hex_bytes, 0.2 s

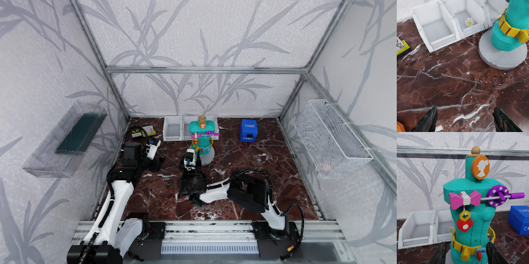R -18 657 414, 15 -8 99, 99 0 -15, 41. L -193 694 408, 32 65 69, 91 0 -42, 56. Camera 887, 1 77 63, 100 -1 0

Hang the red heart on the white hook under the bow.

7F97F87B88237D27AC88A80080080080080080060F
